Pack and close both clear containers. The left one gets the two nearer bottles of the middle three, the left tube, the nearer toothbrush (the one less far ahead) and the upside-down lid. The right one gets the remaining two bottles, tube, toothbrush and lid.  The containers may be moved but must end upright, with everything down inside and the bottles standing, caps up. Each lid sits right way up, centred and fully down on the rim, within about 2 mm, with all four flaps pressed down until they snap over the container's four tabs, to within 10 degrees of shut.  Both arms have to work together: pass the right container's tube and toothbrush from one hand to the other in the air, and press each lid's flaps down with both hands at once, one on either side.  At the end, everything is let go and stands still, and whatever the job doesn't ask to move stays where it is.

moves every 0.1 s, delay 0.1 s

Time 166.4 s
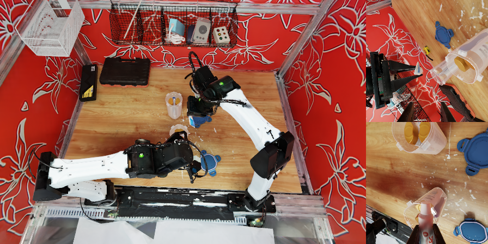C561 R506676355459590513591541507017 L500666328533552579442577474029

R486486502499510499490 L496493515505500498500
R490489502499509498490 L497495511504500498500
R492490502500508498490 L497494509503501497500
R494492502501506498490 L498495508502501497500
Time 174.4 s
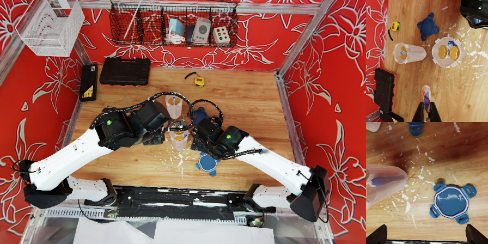C561 R523695324486594531595522477093 L482657333527580553513551415006

R513529498510511489500 L501502503485491491494
R513530499510511488500 L504501502485490490494
R512530499508509488500 L504501502486491491494
R512532500507509487500 L507503504485490491494
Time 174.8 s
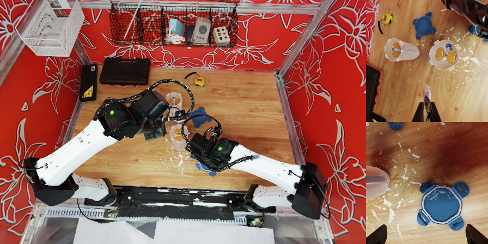C561 R525705320499593536595512472093 L482659336529585544526538411006

R511528503507509488500 L508503504484489491494
R509523503506507490500 L508502503486490492494
R509520505505505492500 L509503503486490492494
R508516506505504495500 L509504502487491492494
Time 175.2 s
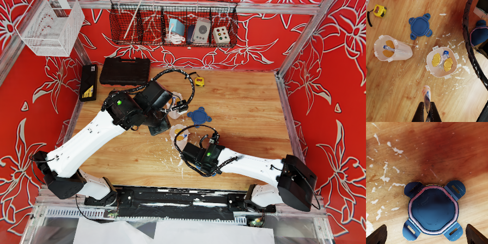C561 R527714319510592537594503466093 L485661339531588536538523410006

R507515505505503495500 L510503503488491492494
R507513504504502496500 L508502502490492493494
R506510504504501496500 L508500501492494494494
R506508505504501496500 L507498502493495495494
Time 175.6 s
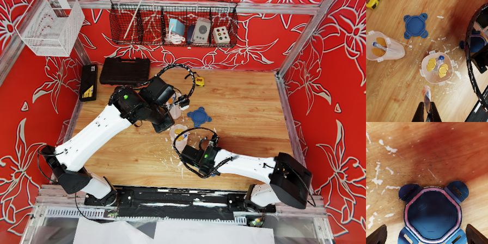C561 R527718319512592538593503464093 L488664341533590529546511412006

R507508505503501496500 L507497503494496495494
R507508504503501495500 L507498503494496495494
R508508503503501495500 L506500502494496496494
R508507503503501495500 L505498501496497497494
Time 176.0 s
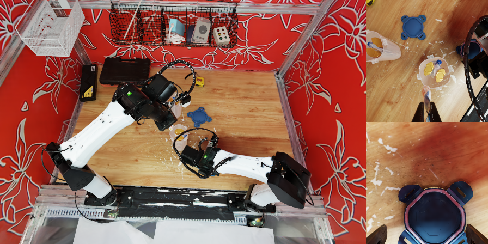C561 R527720319512591539593503464093 L490665342535590525550504414006

R509505503503501495500 L503496500498498497494
R509503503503500495500 L501495499
R509503503503500495500 L501494499
R509503502503500495500 L500495499
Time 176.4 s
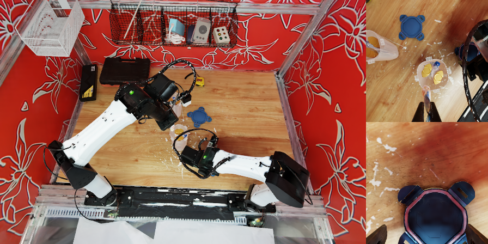C561 R527721320512591539593503463093 L491665342535591524552502415006

R509503502502500495500 L500495499
R507502502502500496500 L500495499
R505501502501500497500 L499495499
R504500501 L499496499
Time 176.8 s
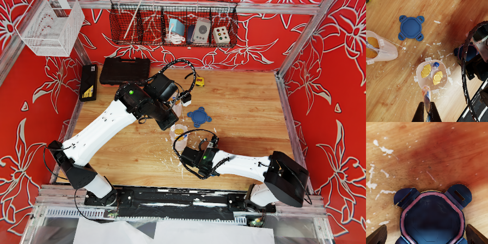C561 R528721320514590541593502464093 L491665342536590523552501415006

L499497499
L498498499
L498499499
L498500499
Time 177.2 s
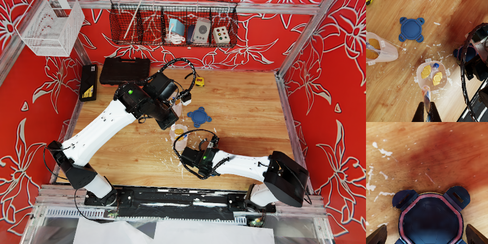C561 R528721320515590541593501463093 L491664343537590524553501415006

L499500498
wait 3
L502501499498500498494
L504504500497500496494
L505505500496500495494
L503508502498500497494
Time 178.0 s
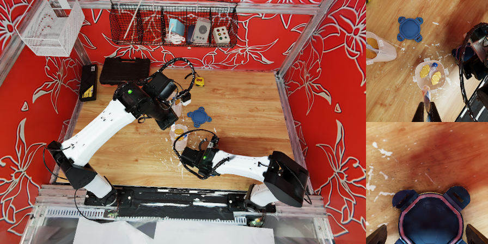C561 R528721320515590541593501464093 L491664342538590522552498415006

L502511503
L502511503
L502511503
L502511503
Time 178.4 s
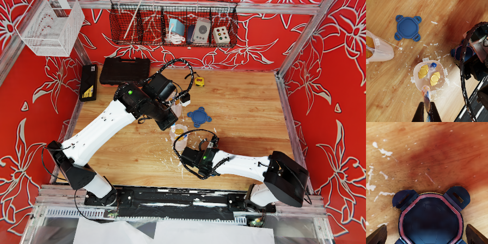C561 R528721320515590541593501464093 L491666342539590520553496415006

L502510503
L502511503
L502511504
L502511503
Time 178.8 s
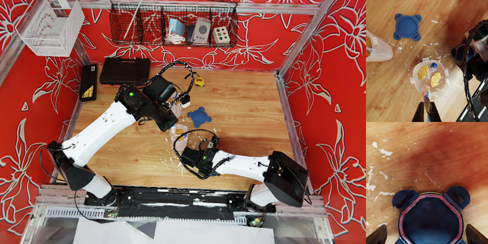C561 R528721320515590541593501464093 L491669342539590520553496415006

L502511503
L502511503
L502510503
L502510503
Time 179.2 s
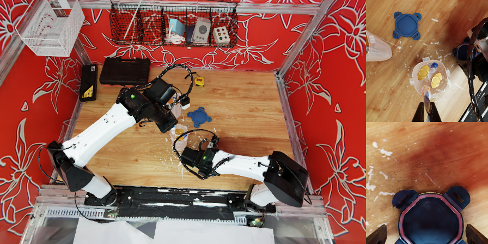C561 R528721320515590541593501464093 L491672342539590520553496415006

L502511503
L502510503
L502511503
L502511503
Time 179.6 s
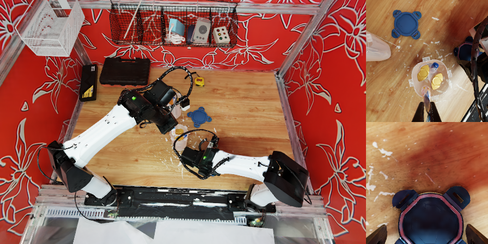C561 R528721320515590541593501464093 L491674342539590520553496415006

L501511502
L501511502501500500494
L502511503
L502511503
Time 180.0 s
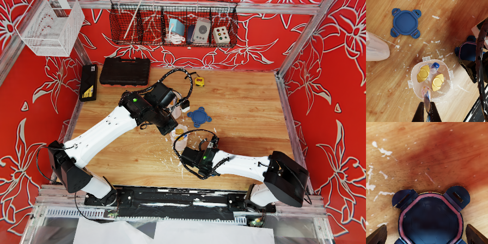C561 R528721320515590541593501464093 L491676342539590520553496415006

L502512502
L502512502501499501494
L502511502
L502511502
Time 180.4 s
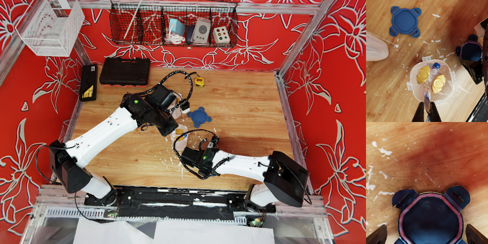C561 R528722320515590541593501464093 L491679342539590520553496415006

L501513502
L501513502
L501512502
L502512503502500502494
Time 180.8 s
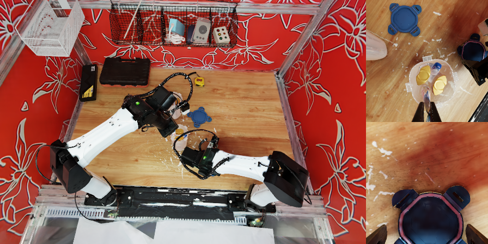C561 R528722320515590541593501464093 L491682342539590520553496416006

L502511502
L502512502
L502514501
L502515501
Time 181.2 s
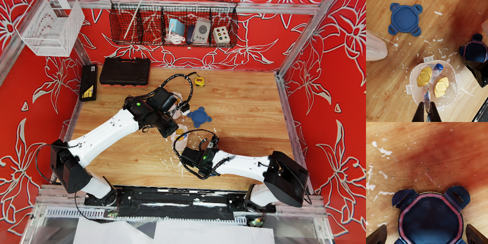C561 R528722320515590541593501464093 L492683343538590521554496416006

L502515501
L503514501
L503513501
L503513501502500502494
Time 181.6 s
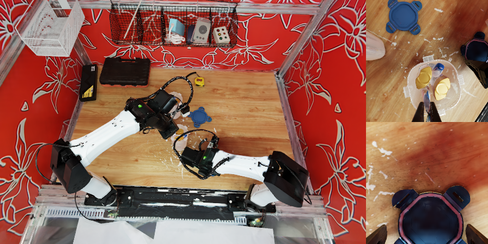C561 R528722320515590541593501464093 L492686343538590520553496416006

L503514501
L502514501
L502515501
L502515502501499502495
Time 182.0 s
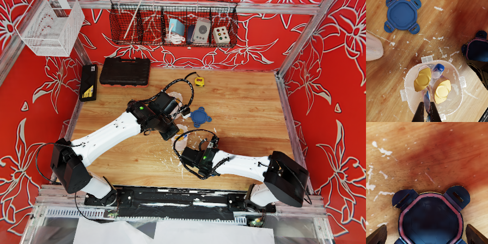C561 R528721320515590541593501464093 L492688342538590521553497415006

L502515501
L501515500500500503494
L501517499500500503494
L500518498499500504495
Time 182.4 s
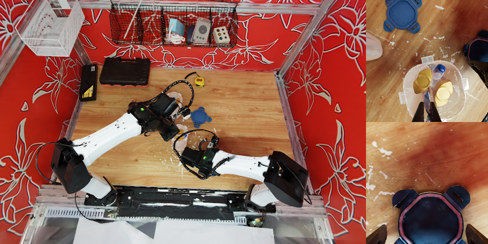C561 R528721320515590541593501464093 L492690343538590521554497416006

L500518498499500504495
L500515499499500503495
L501513500500500503495
L501513500500500503495
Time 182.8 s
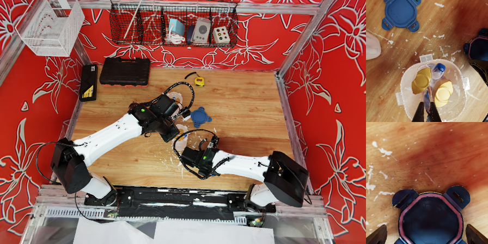C561 R528721320515590541593501464093 L492691342537591521553497416006

L501513500500500503494
L500513500499500503495
L500511500
L500508501
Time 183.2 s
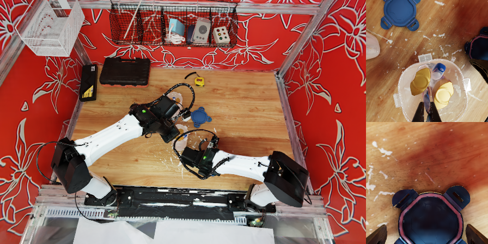C561 R528721320515590541593501464093 L492693342536591521553498415006

L500505500
L500502500
hold
hold
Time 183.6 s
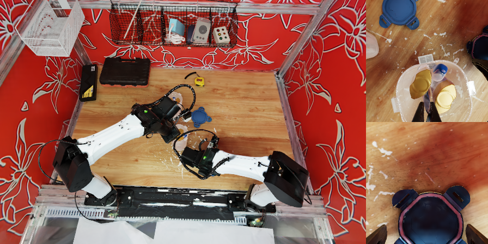C561 R528721320515590541593501464093 L493694342535591521553499415006

R500501499
R501502498
R502503498
R501503498
R499504499
R497505500
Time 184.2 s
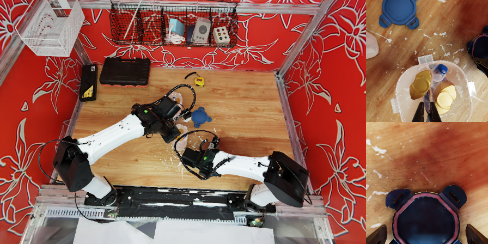C561 R530722319516590541593499464093 L493694342535591521553499415006

R496506500
R495507501
R496508500
R497510500
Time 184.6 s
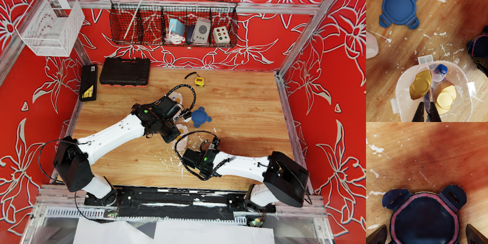C561 R530723319516590541593500464093 L493694342535591520553499415006

R498509500
R497507500
R496505500
R496504500
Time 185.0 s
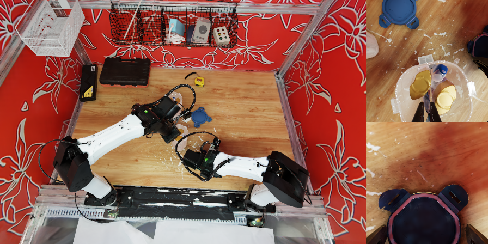C561 R531725319516590541593500464093 L492694342535591520553498415006

R497504500
R497504500
R497503500
R498502500
hold
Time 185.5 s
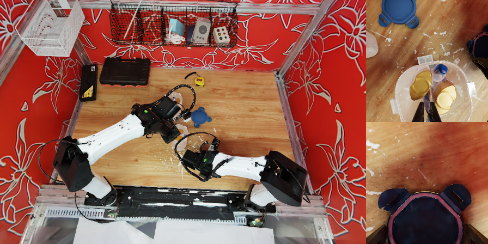C561 R530726319516590541593500464093 L492695342535592520553498415006

hold
hold
hold
hold
R500500500500501499485 L500500500501500500514
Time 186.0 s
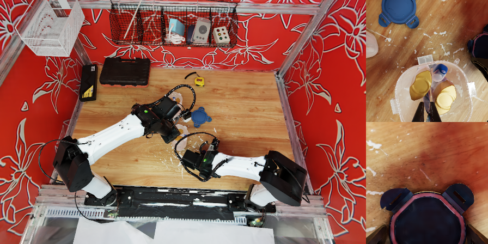C561 R530726319515590541593501464093 L492695342535592520553498415006

R500500500500501499485 L500500500501500500507
R499499501500500500491
R500499501500500500493
R500499501500500500493
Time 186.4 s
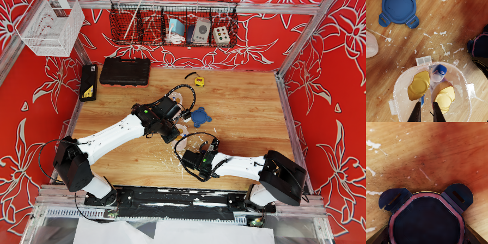C561 R529726319516590541593501463086 L492695342535592520553499416013

R500499501500500500493
hold
R500495501 L500491500
R500491500 L500483500
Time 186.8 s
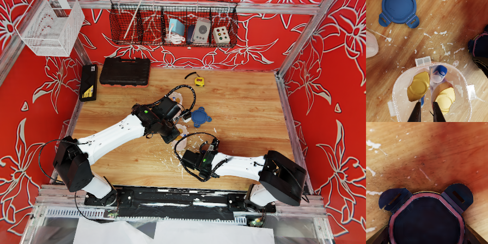C561 R529726319516590541593501463086 L492695342534592521553499416013

R500483500 L500472500498498499500
R500476500 L501463501497496498500
R500471501503499504490 L500465502491491496500
R500470502505499507490 L498475501486486495500
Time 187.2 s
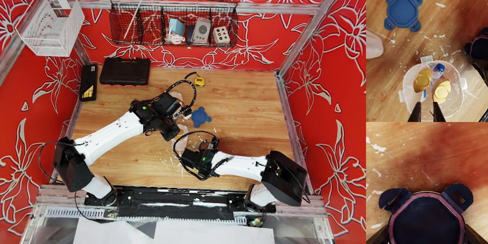C561 R529722319516590541593501463086 L493687342535591521555498417013

R500470504507498510490 L496486500480483495500
R498471508509498511490 L495489500478481494500
R496471511511497512490 L497488501478480493540
R496472514512497513490 L498486501478480492540
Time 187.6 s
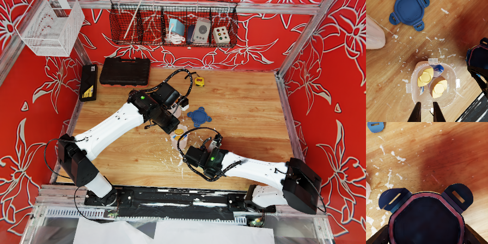C561 R527713320505588547593514465086 L492683344535593514568485428022

R495472517512497513490 L499486501478480491540
R493470520513498514490 L499487502478481490540
R491469522514498515490 L499487502478481490532
R489469523514497515490 L499486503478481490512
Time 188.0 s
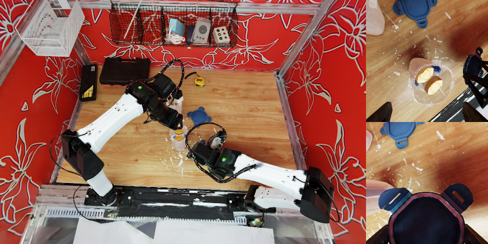C561 R525705324492583555591529469086 L491680347539592504579469448086

R489468524514497516490 L500486503478481490500
R487467524514497516490 L500486503478481489500
R484466523514496517490 L499487503478481489500
R482466522513495518490 L499486504478481489500
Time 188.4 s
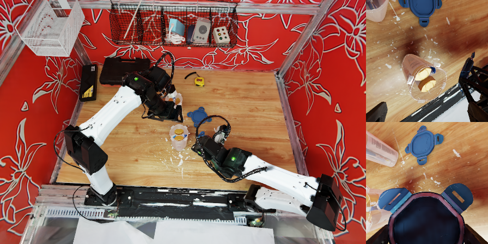C561 R523696330481574564586544474086 L489677350546589496585455471092

R481466522513495519490 L501485506478481489500
R481465521513495520490 L502485506478481488500
R480465521514494520490 L502485506478482488500
R480464521514494521490 L502486506477482488500
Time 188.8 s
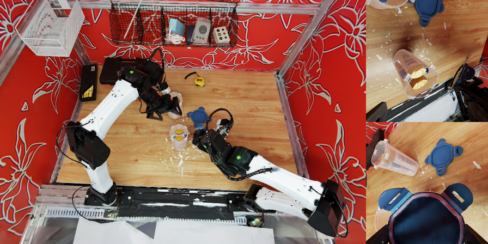C561 R520689337470564571579558481086 L488675353554584489584446497092

R480464521514494521490 L503485508477482488500
R480463520515494522490 L504484508477482488500
R480463518516494522490 L505484508476482489500
R480463517516494522490 L506483508476483489500
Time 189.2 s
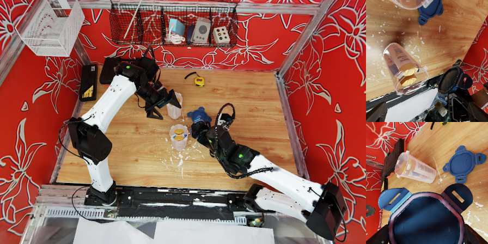C561 R517684342460552575570570489086 L488673356562577485578441523092

R481463517516494522490 L508483508475483489500
R482463517516494522490 L508483508474483488500
R484466516516494522490 L509483508474483488500
R484466514516494522490 L510483509474484488500
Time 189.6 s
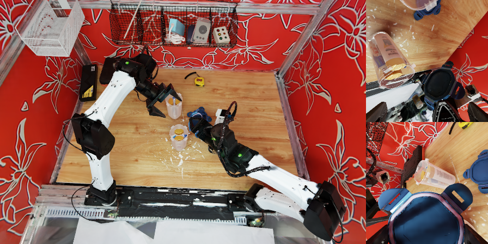C561 R513679348451538578558581498086 L490670360570569481568444548092

R485465513517494523490 L512483509474484489500
R485463512517494523490 L513483508473484489500
R487461512518494524490 L515484505473484488500
R487459511518494524490 L516484504474484488500
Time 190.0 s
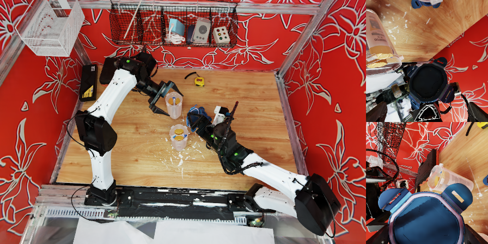C561 R510676352444523580546588507086 L493668362577559478555454569092

R489460509517495523490 L517487501480489490500
R491461506516495521490 L516486497487493492500
R494463504514496518490 L515482495494497493500
R497466502513496516490 L514483492497499494500
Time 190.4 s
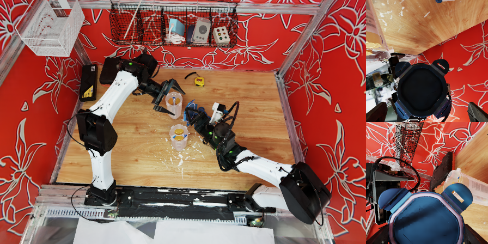C561 R506673357440507580533593517086 L497669363582552478544466583092

R498469501512497514490 L512481491499500494500
R498472501511497512490 L510481490499500494500
R499475500510497511490 L509481490500500494500
R500476499509497510490 L508482491500500495500
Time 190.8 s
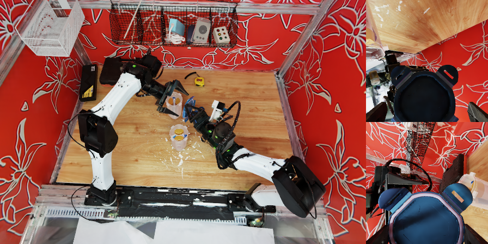C561 R505669358439497579525594522086 L500669362583551478543468584092

R501477498508498509490 L506482493500500495500
R501479497508498507490 L503483494500501495500
R501481497507498506490 L501484495500501495500
R501483497506498505490 L500484494500501495500
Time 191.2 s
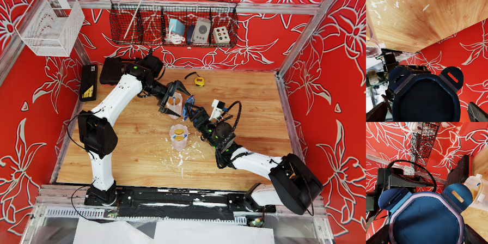C561 R505668359439493579521595525086 L502669362583551478542467585092

R502484497506498505490 L500484494500501495500
R502486497505498504490 L500485494500501496500
R502489497504499503490 L500489496500501497500
R501494497502499502490 L500494498
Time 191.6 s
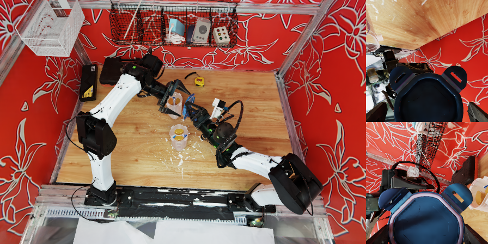C561 R505665359438488578518594528086 L502666360585548478542466584092

R501497498 L500498499
hold
hold
hold
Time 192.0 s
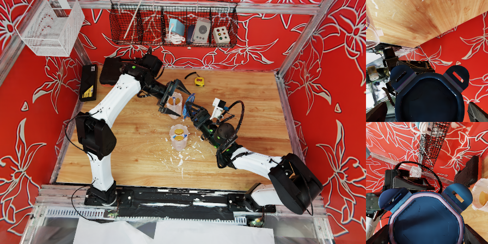C561 R505664358437487577516594530086 L502665360585547477542466584092

hold
hold
hold
hold
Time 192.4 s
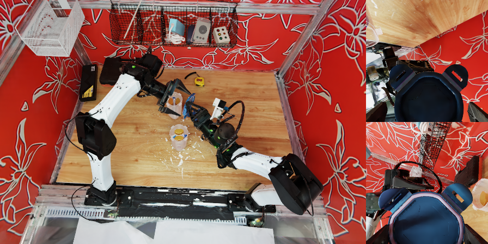C561 R505663358437486577516594530086 L502664360585547477542466584092

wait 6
L501500500
L501500500501499501500
L502498500
L502497499
L504497498
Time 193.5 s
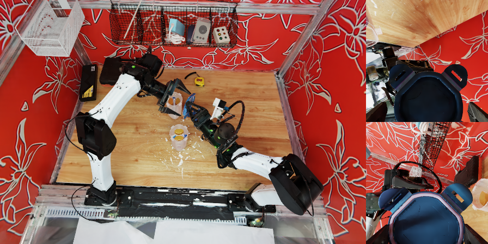C561 R505664358437487577516594530086 L502664360585547477541466585092

L506497498
L506497498503499501500
L506497498503499501500
L506497497
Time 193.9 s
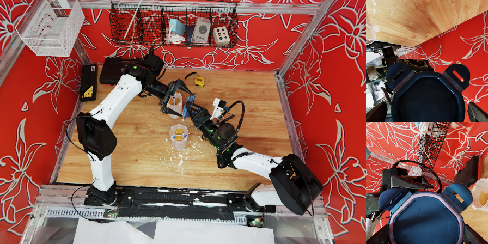C561 R505664358437487577516594530086 L504664359585547477542466584092

L505498495
L503499496
L501501497
hold
